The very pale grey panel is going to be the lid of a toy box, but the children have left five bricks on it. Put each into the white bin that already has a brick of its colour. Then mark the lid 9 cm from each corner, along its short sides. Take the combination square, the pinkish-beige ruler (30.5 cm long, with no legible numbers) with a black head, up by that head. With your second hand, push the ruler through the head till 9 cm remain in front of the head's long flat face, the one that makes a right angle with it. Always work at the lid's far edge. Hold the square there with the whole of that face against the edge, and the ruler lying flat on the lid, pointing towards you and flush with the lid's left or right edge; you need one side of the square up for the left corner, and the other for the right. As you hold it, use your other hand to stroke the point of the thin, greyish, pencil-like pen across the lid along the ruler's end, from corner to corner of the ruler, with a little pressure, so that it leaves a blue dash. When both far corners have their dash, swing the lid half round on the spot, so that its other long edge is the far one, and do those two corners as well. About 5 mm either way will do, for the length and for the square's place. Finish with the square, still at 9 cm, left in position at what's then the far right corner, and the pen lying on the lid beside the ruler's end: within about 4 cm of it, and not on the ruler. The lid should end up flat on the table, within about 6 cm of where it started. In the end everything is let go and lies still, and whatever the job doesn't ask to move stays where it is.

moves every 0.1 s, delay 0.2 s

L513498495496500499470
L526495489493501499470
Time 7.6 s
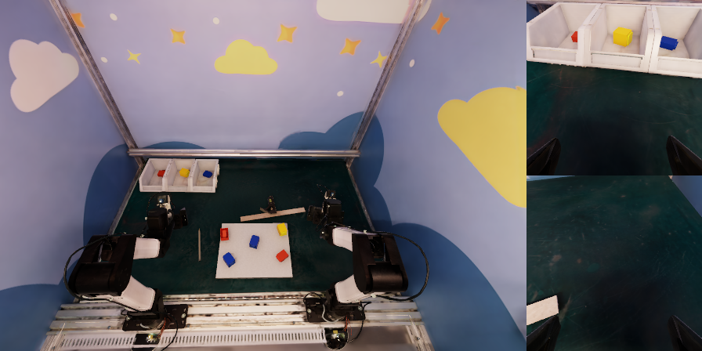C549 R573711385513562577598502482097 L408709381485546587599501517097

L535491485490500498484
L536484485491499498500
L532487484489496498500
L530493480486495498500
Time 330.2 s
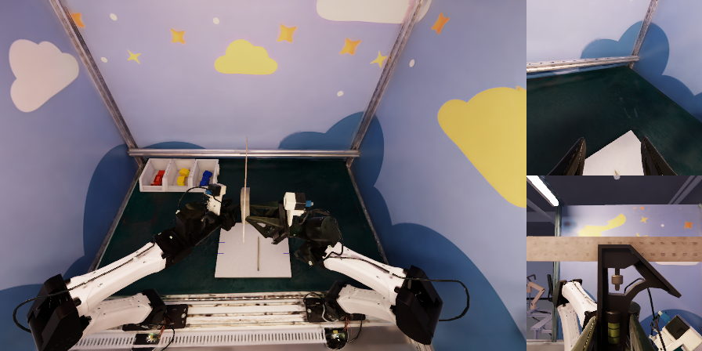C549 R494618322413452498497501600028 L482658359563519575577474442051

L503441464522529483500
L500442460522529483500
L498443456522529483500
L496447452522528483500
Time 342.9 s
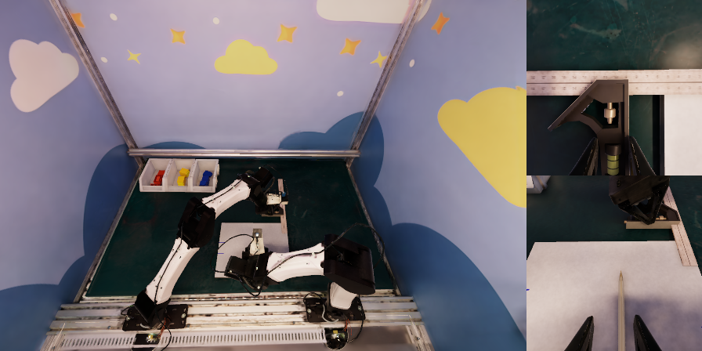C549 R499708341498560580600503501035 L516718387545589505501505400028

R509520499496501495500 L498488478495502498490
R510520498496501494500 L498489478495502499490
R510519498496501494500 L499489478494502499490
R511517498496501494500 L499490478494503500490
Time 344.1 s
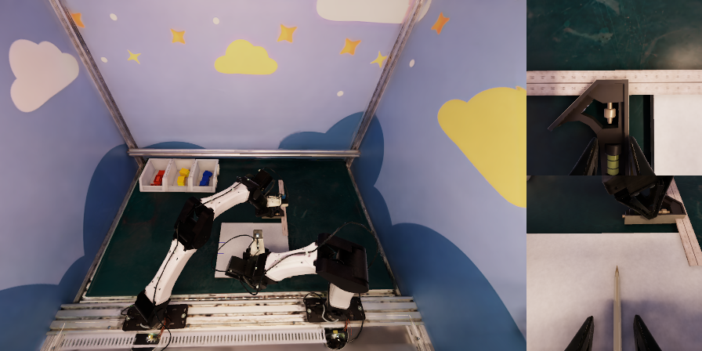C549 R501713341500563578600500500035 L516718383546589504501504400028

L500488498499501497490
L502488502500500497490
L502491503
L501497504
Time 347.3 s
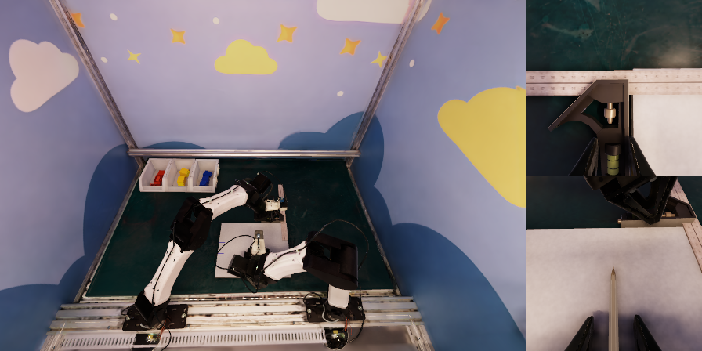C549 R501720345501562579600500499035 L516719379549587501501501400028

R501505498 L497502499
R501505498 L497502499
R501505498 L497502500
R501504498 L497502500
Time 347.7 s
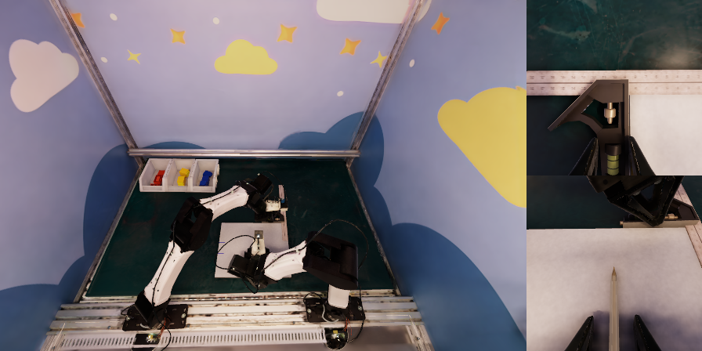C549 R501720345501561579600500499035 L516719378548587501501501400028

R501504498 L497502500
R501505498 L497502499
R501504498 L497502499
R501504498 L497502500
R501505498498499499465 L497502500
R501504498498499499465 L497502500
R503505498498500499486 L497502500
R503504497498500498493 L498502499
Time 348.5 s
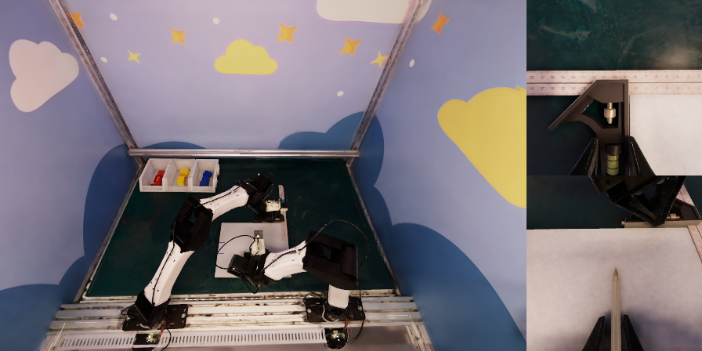C549 R501720345500561579600501500007 L516719378548588501501501400028

R503503497498500498493 L498502499
R504504497498500498493 L498502499
R504504497 L498502499
R504504497 L499502499
R504492497 L499502499
R504480497 L499502499
R506472498496496496493 L499502499
R508464500496491496493 L499502499
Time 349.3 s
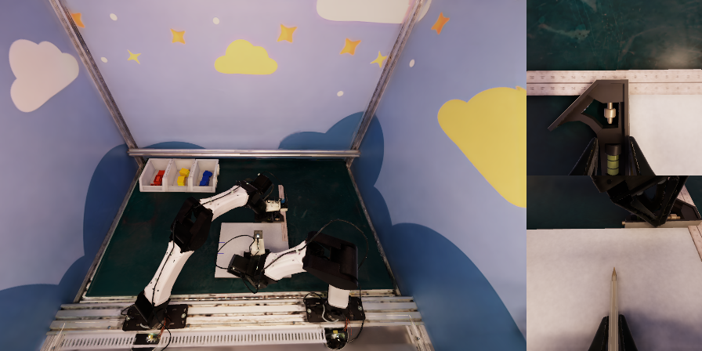C549 R501720344500562578600500500007 L516719378548588501501501400028

R510464504496486495493 L499502499
R511468506496482494493 L499502499
R513475505495478492493 L499502499
R511478505495476491493 L499502499
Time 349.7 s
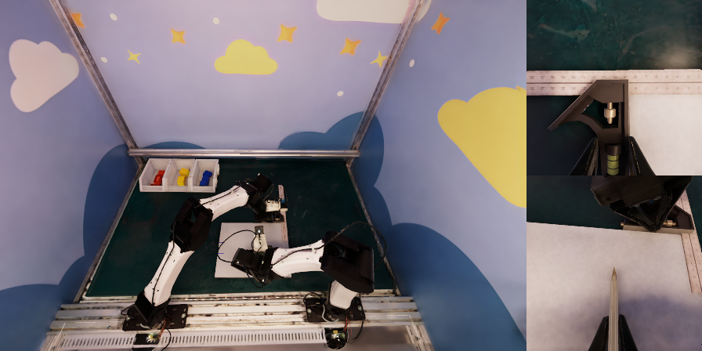C549 R505714344496570572599494511007 L516719378548588501501501400028

R509478504495475492493
R507477504495474492493 L499502500
R508478504495474492493 L499502499
R509478503495473492493
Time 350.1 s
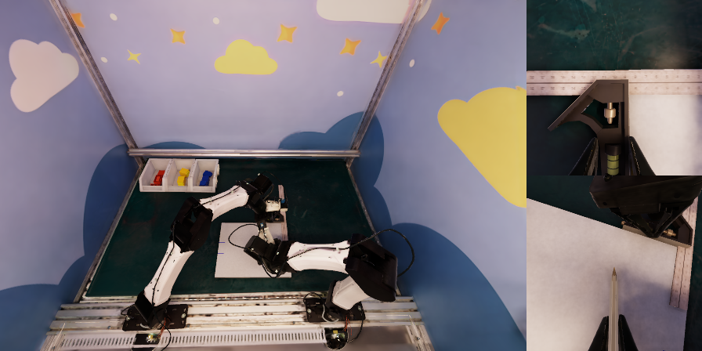C549 R510712345489577563594488531007 L516719378548588501501501400028

R510478503495473492493
R509477502495473492493
R507474503495473493493
R505472505495472494493
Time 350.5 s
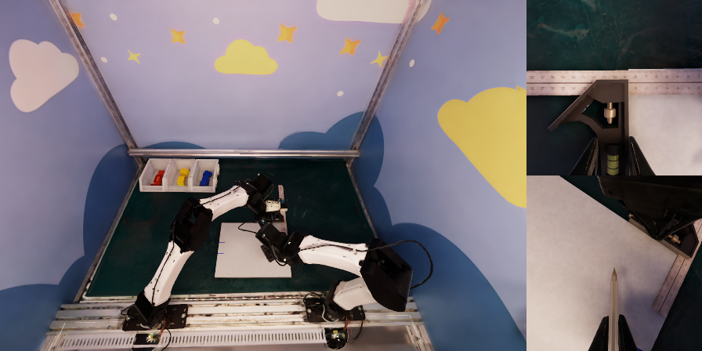C549 R515711346484585550583484554007 L516719378548588501501501400028

R506471505496472495493
R508472504496472494493
R509474502495472493493
R510475502495472493493
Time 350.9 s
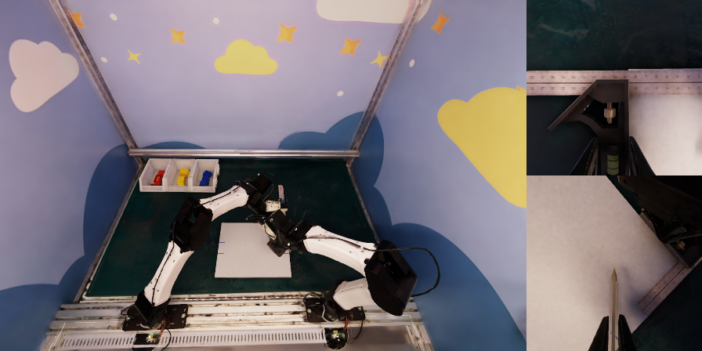C549 R519708347480592534563485576007 L516719378548588501501501400028

R511478502494472492493
R513481501494472491493
R514481500494472491493
R515480500494473491493
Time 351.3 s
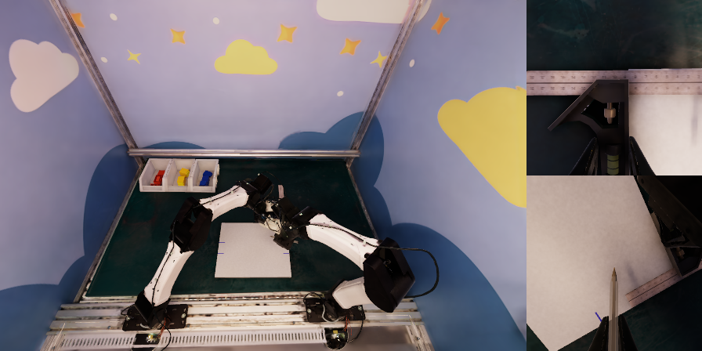C549 R523704348481596520541489591007 L516719378548588501501501400028

R516480499493473491493
R517480499493473491493
R517492498494477492493
R516502497496481493493
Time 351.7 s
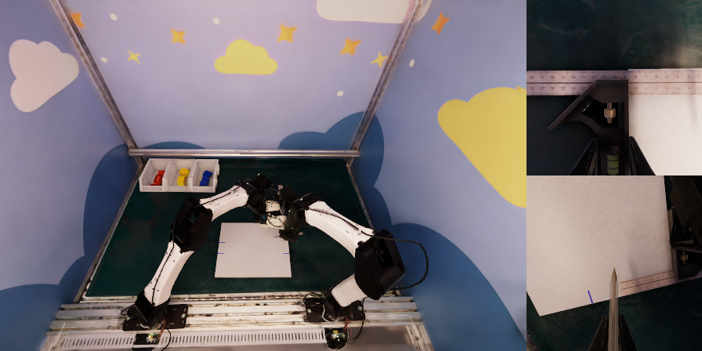C549 R526701350485598509520494598007 L516719378548588501501501400028

R512504495498487495493
R509505498500492497493
R509504499501496498493
R509505502
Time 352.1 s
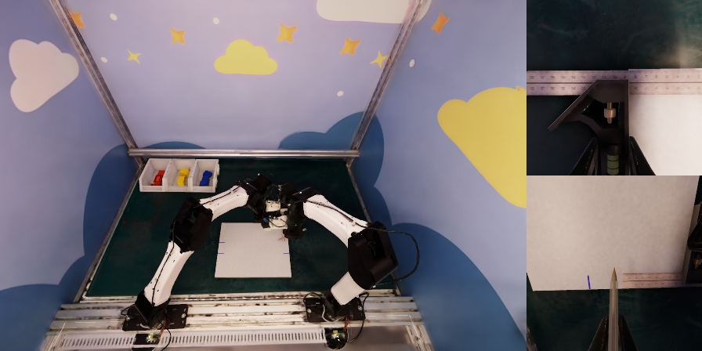C549 R530703349490599500501500600007 L516719378548588501501501400028

R507503504
R505502505503499500493
R505501505503500500493
R505501504503500500493
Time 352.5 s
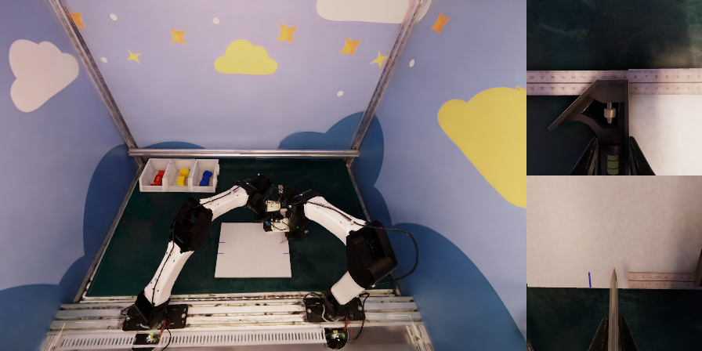C549 R532707349491600498500502600007 L516719378548588501501501400028

R505501504503500500493
R503498504503500500493
R502495504503500500493
R501493503
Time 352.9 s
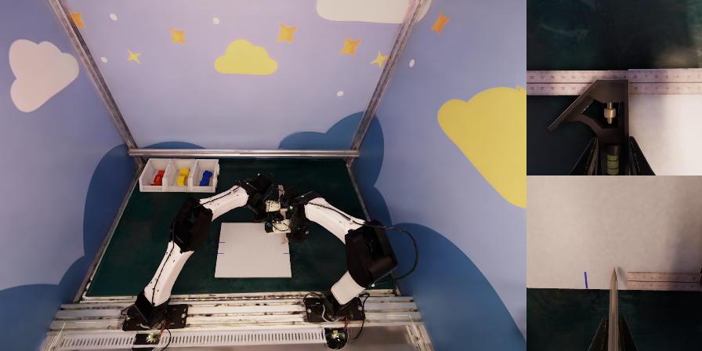C549 R533709349490600498499502600007 L516719378548588501501501400028

R501493502
R502493502
R502493502
R502493502
R501493502
R501494501
R501494502
R501495502
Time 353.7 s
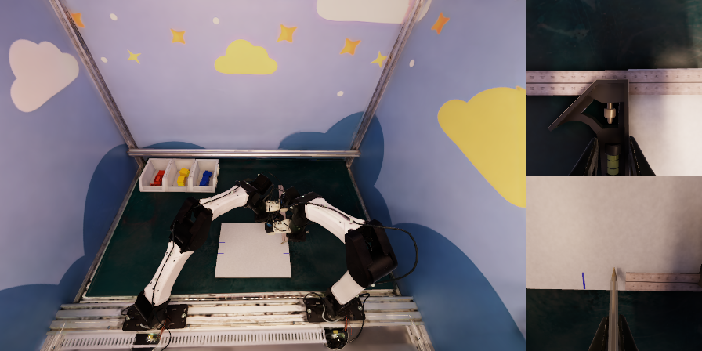C549 R533709350490599499499501600007 L516719378548588501501501400028

R501497502
R500498502
hold
hold
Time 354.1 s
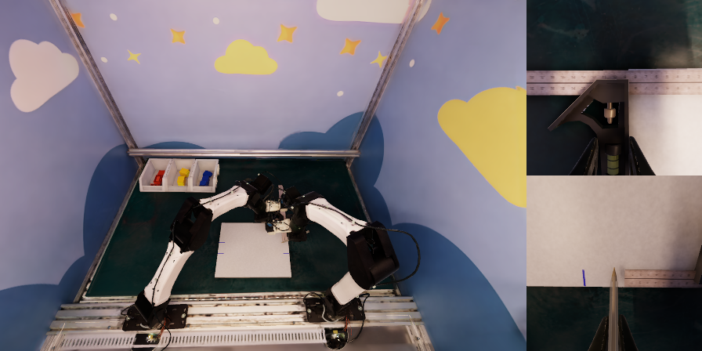C549 R534708350490600501499499600007 L516719378548588501501501400028

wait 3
R500504501
R501507502
R501510503
R502513503500501501493
R504516500499501499493
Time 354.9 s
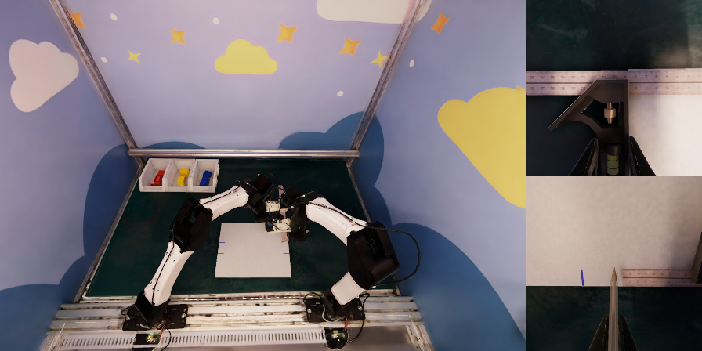C549 R534708350490600501499498600007 L516719378548588501501501400028

R505518497497501498493
R506517496496500497493
R507517494495500496493
R509518492495500495493
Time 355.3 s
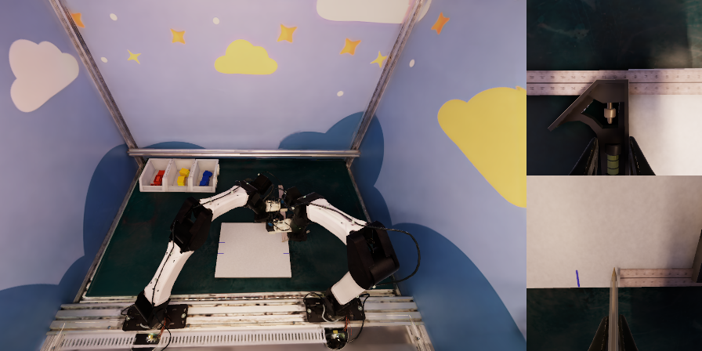C549 R534710351490600502500498600007 L516719378548588501501501400028

R510518491494500494493
R508516492495500495493
R508516492495500496493
R512516492495500496493
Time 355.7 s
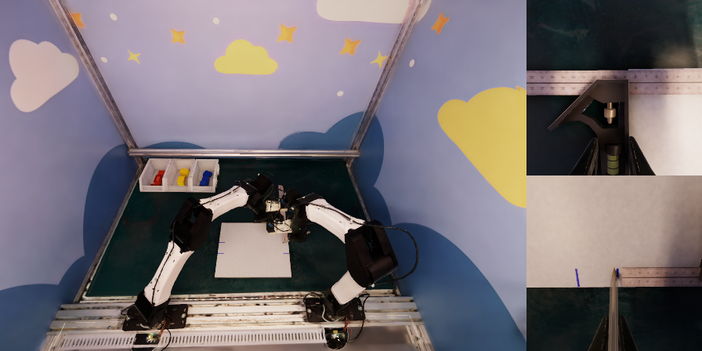C549 R535711351492600501501499600007 L516719378548588501501501400028

R515515492495500496493
R519515491495500496493
R522515491495500495493
R525515491496499494493
R525514492496499493493
R526514491496499493493
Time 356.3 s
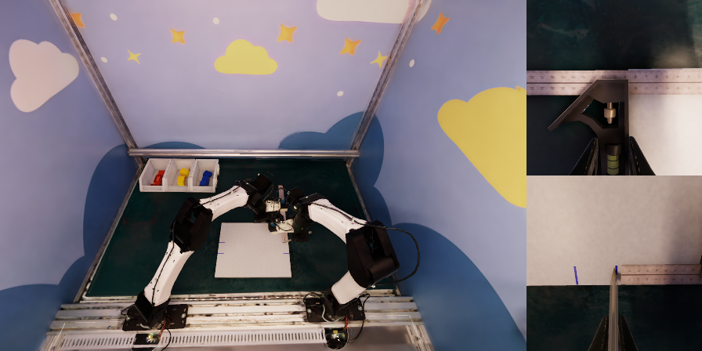C549 R537711351489599501501500600007 L516719378548588501501501400028

R526514490495499493493
R528514489495500492493
R529513489495499492493
R527512488495499492493
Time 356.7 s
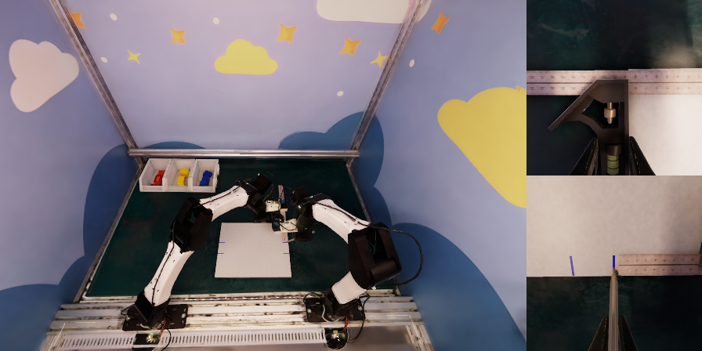C549 R540711352488599501501499600007 L516719378548588501501501400028

R528511488495499492493
R523506488496499494493
R512497492498498498493
R506491494500498501493
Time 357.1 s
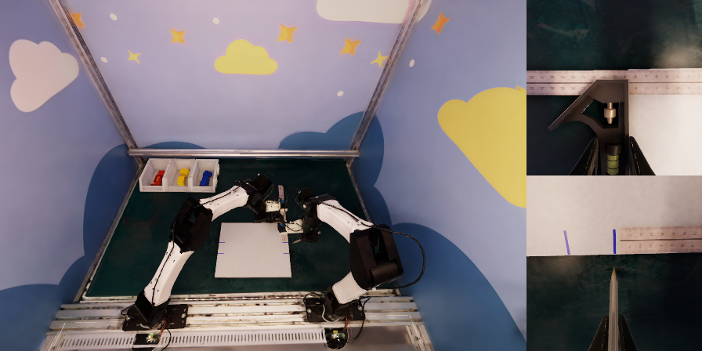C549 R547712351493600500502500600007 L516719378548588501501501400028

R505489495500498502493
R503487497501498503493
R501486499501498504493
R499491498500498503493
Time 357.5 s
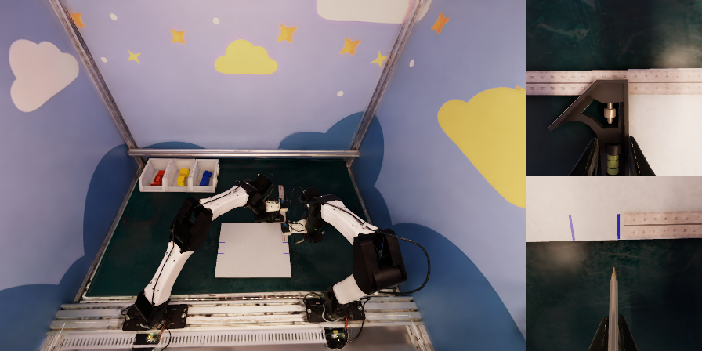C549 R550709350493600502502498600007 L516719378548588501501501400028

R498496497499498503493
R497500496498499502493
R497501496498499502493
R498501497
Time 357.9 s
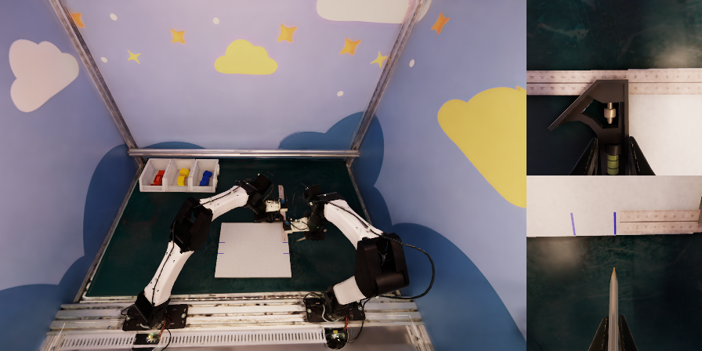C549 R550706351492600503501497600007 L516719378548588501501501400028

R497501498
R498501498
R498501498
hold
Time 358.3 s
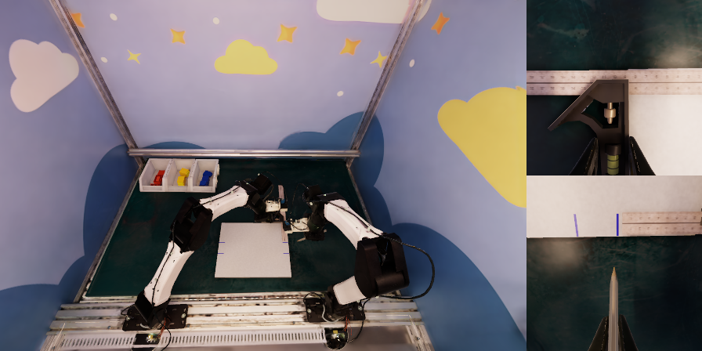C549 R550706350490600502501498600007 L516719378548588501501501400028

hold
hold
hold
R500487499
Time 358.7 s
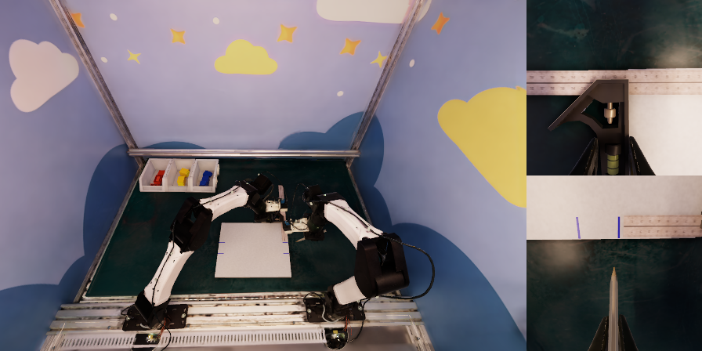C549 R549706350490599502500498600007 L516719378548588501501501400028

R500473499500501500493
R494475501503507505493
R489485500506513509493
R485498497507519512493
R482505498507522513493
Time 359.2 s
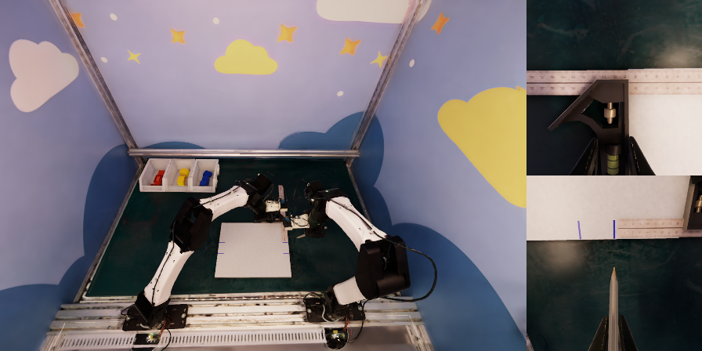C549 R548700350486599505504495600007 L516719378548588501501501400028

R480505504508524514493
R477504508510524515493
R476503511511525516493
R476502512512525517493
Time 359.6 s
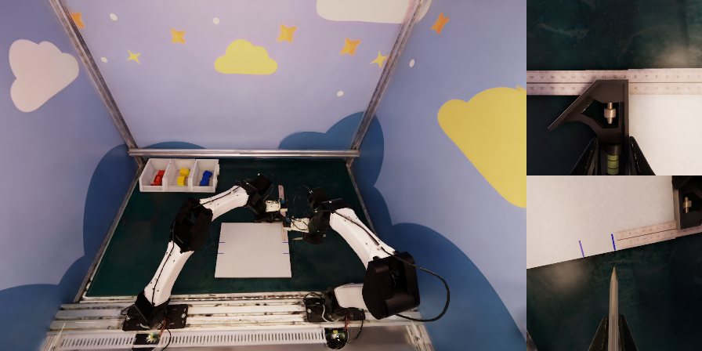C549 R545702347478597514525492597007 L516719378548588501501501400028

R476500514512526517493
R476499515513526517493
R476498516513526518493
R478498517514527517493
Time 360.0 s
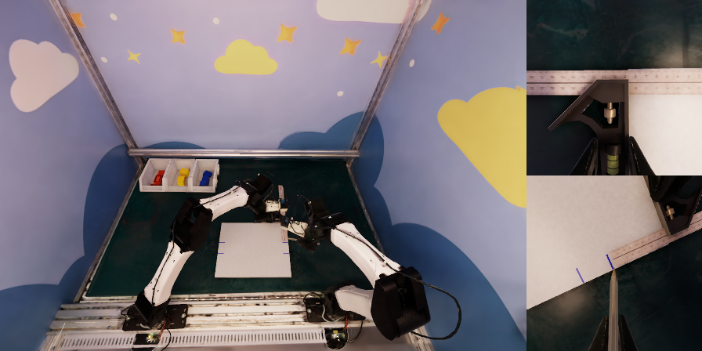C549 R540705346471592525543489590007 L516719378548588501501501400028

R479496519515528517493
R479495520515528517493
R480493522516529518493
R480491523516530518493
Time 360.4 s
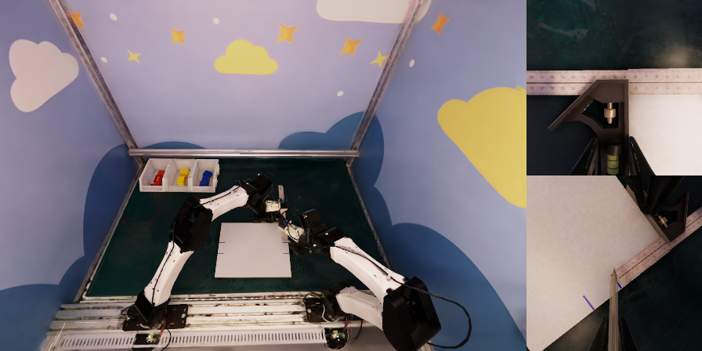C549 R534708345467586538561489578007 L516719378548588501501501400028

R480489523517530519493
R481486523518531520493
R482488523518531521493
R482489523518532521493
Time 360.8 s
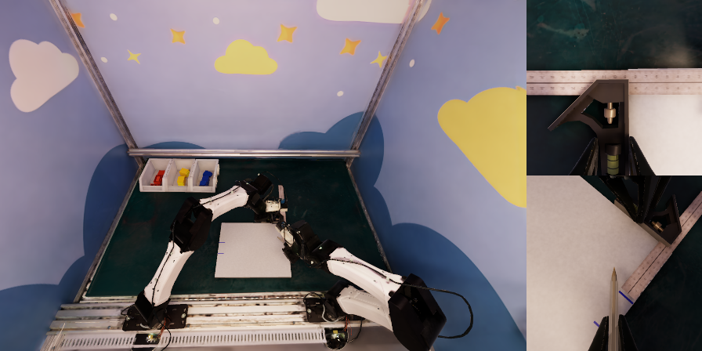C549 R527712345468578554579491561007 L516719378548588501501501400028

R487494522516526518493
R491495522514521516493
R495495520512516514493
R494493518511512512493
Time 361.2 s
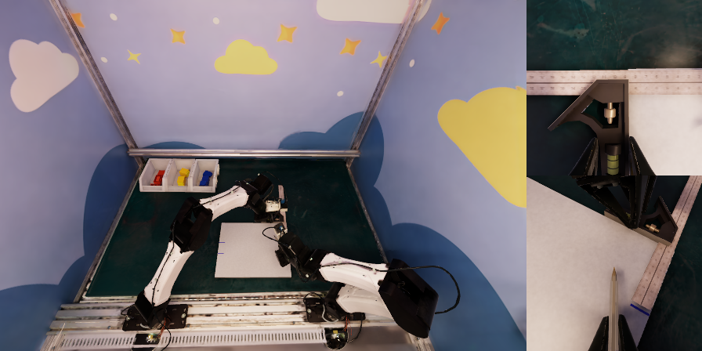C549 R524716346473571565589493544007 L516719378548588501501501400028

R493491515511508511493
R493491513510506510493
R494492512509505508493
R494494511508505507493
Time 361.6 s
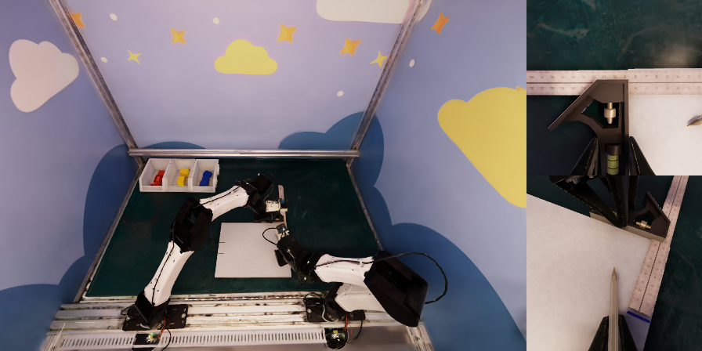C549 R524719348474568569592496539007 L516719378548588501501501400028

R495497509507505506493
R497498507506504506493
R498497505505504505493
R499497504504504504493
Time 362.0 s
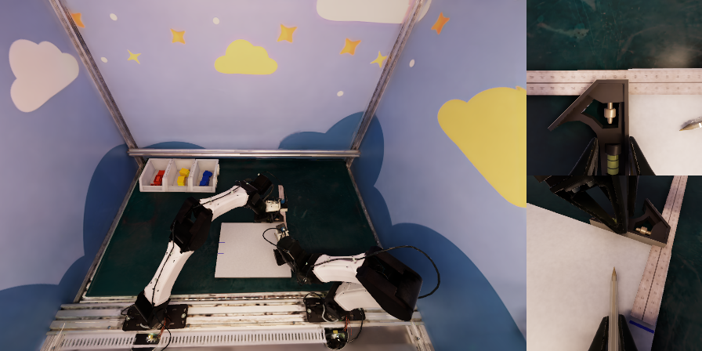C549 R523719350473565571593497537007 L516719378548588501501501400028

R499497504503503503493
R500496503503503503493
R500496503503503503493
R500496503503503503493
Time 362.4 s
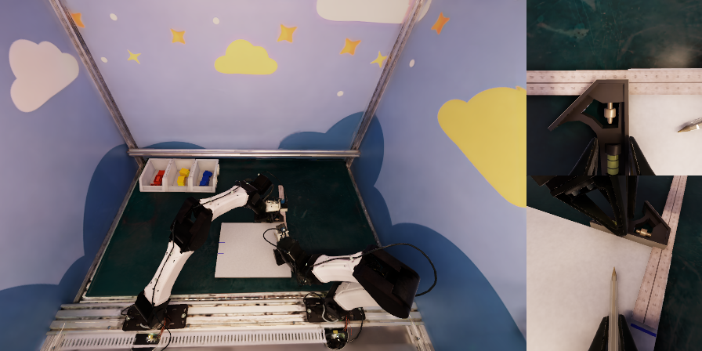C549 R523719350473564572593498537007 L516719378548588501501501400028

R500496503502503502493
R500496503502502502493
R499496503
R498496502
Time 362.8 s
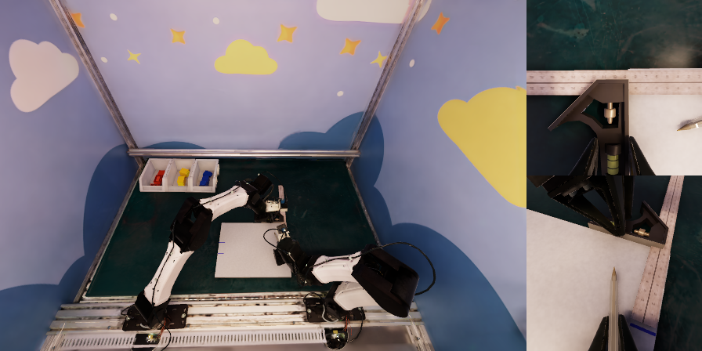C549 R523720350474563573594499535007 L516719378548588501501501400028

R498497502
R498498501
R499498501
hold
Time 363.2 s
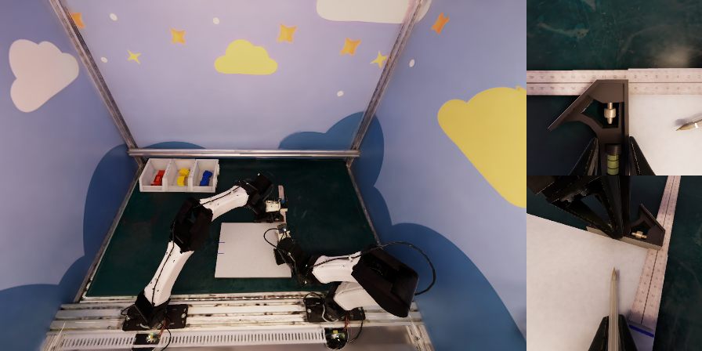C549 R523719351474562574594499534007 L516719378548588501501501400028

hold
R499499500500500500514
R499499500500500500509
R499499500500500500507
hold
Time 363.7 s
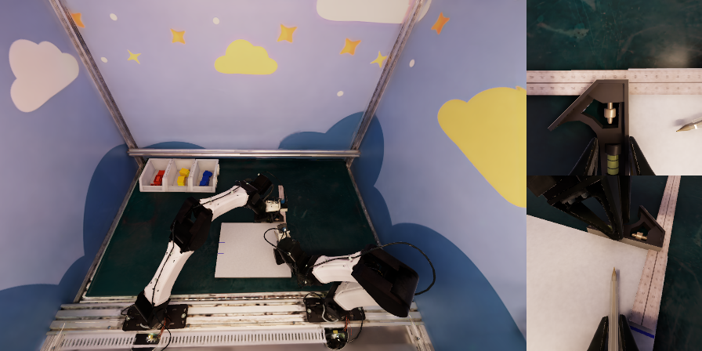C549 R523719351473561574594499534018 L516719378548588501501501400028

hold
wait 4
R500487501 L500500501500500500528
R501475500 L500500501500500500528
R510464499500500500539 L501499501500500500524
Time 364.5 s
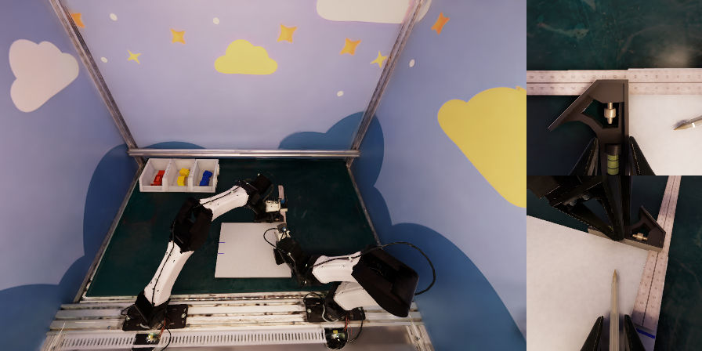C549 R523718351474561574594499534017 L516719378548588501501501400030

R519465496499500498539 L503498503
R525481492496499495522 L504487504
R524494490494498493500 L504476504
R519499490493497492500 L501466503
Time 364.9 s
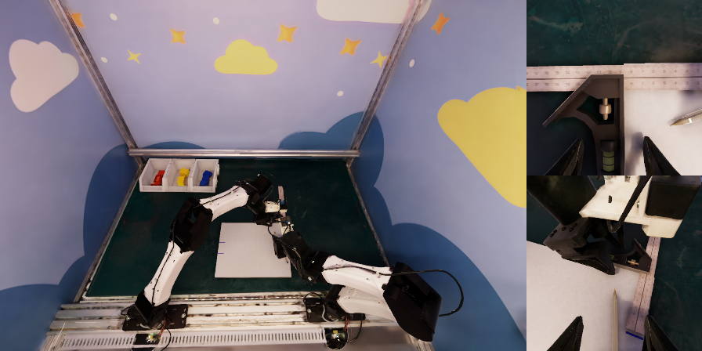C549 R525702352471555579595504532055 L515720377546589500500500400055

R515497490494496494500 L496460502
R512493493496496496500 L488458498
R510493494497496497500 L483452496
R506498495497496497500 L487455500503499497500
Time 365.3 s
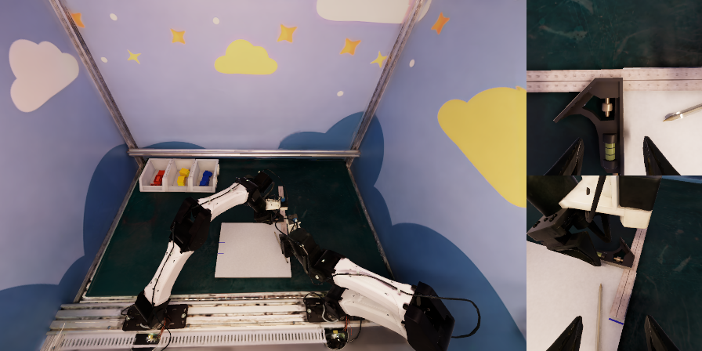C549 R530699351474558577595501531055 L514715376545590498500498400055

R504499495497496497500 L486455501504499496500
R504498496497496497500 L486463500502499497500
R504495497498497498500 L485468499501499497500
R502495498499497499500 L488473499501499497500
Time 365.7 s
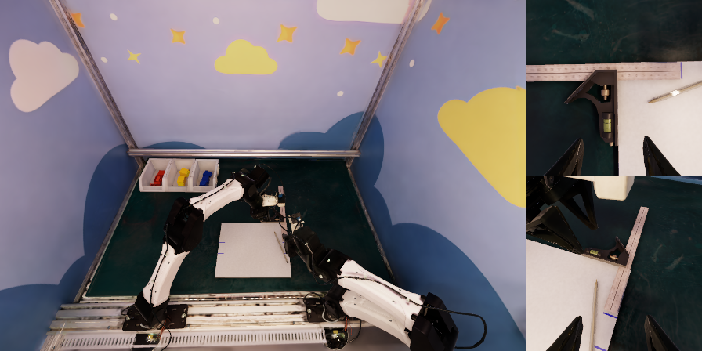C549 R532698350474560576595500532055 L511706376545589500500500400055

R501497498499497499500 L490473499502499497500
R501498498499497499500 L492474498502500497500
R502497499499497499500 L492475498501500497500
R501496499 L492475499501500497500
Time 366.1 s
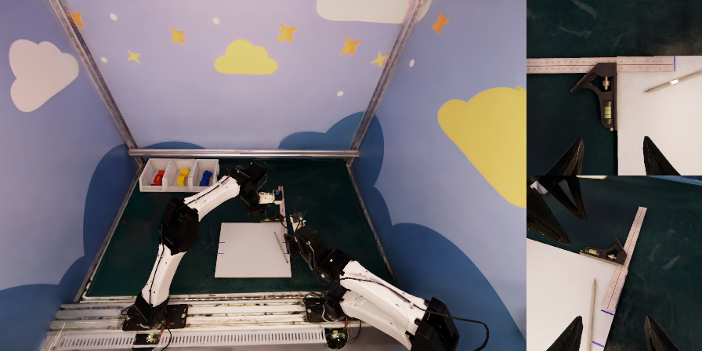C549 R534697349475561575595500532055 L508702376545589500500500400055

R501496499 L492475500501499496500
R500496499 L493472500502499496500
R500496499 L494470500503500495500
R499497499 L496472500503500495500
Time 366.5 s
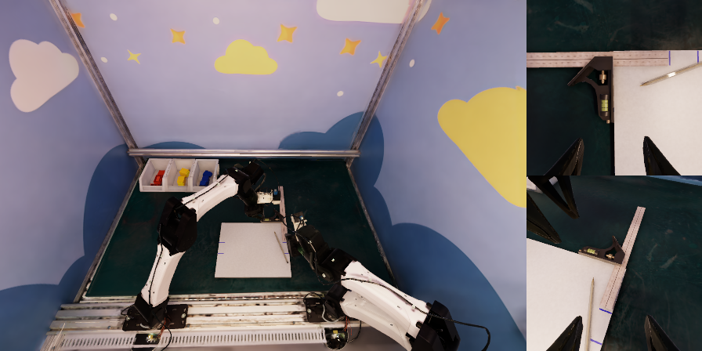C549 R535696349475561575595499532055 L505701375544590499500498400055

R499498499 L497476501503500495500
R499499499 L499480501502500495500
R499498499 L499482501502500496500
R498498500 L499482500501499496500
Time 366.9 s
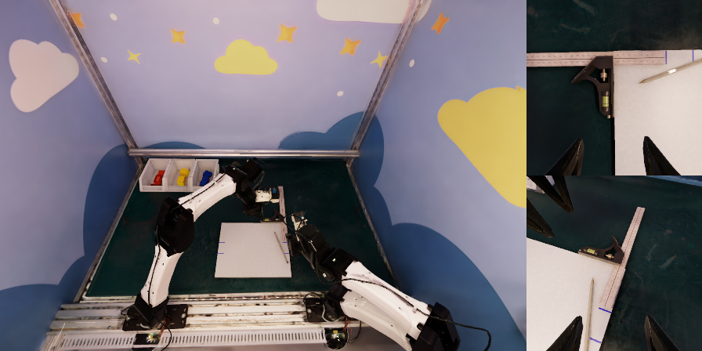C549 R535695349475561575595499533055 L504698375544590500500500400055

R498498500 L500482501502499495500
L500483501502499496500
L501487500501500496500
L502495500
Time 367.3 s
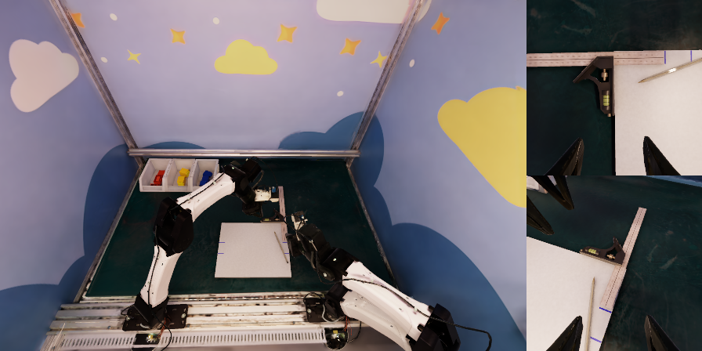C549 R535695349473561574594500534055 L504695375546589501500501400055

L502502500
L501504501
L501504501
L500504501
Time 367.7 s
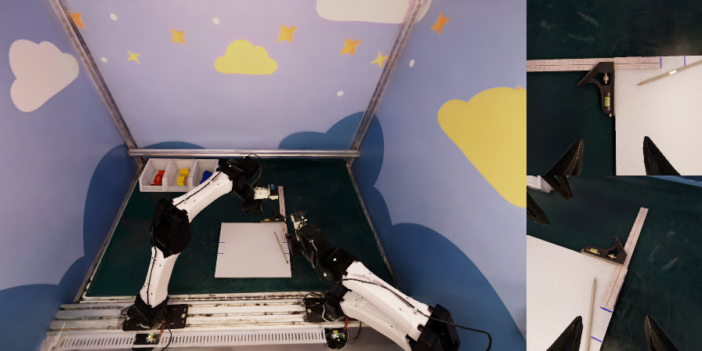C549 R534695349473561574594499535055 L504693375548588501500501400055

L500504501
L500504501
L500504501
L500504501
L500504501
L500504500
L500504500
L500504500
L500504500
L500503500
L500503500
L500503500
L500503500
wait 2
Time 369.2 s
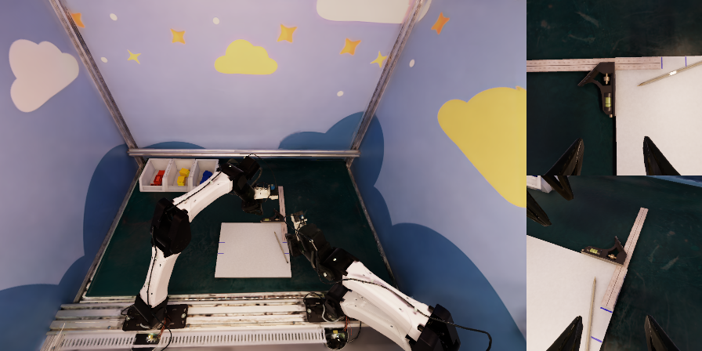C549 R534695349473561574594500535055 L504693375548588501500501400055

hold
hold
hold
hold
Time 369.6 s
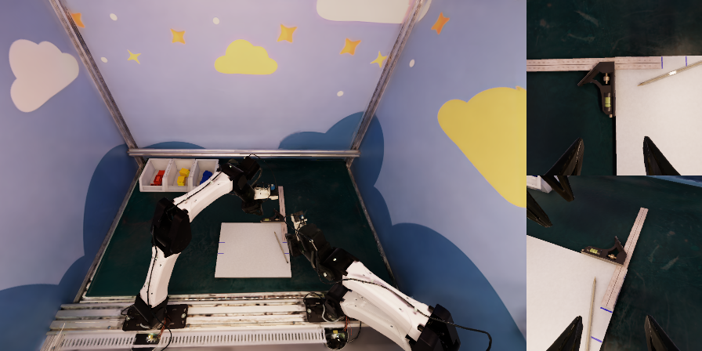C549 R534695349473561574594500535055 L504694375548588501500501400055

done
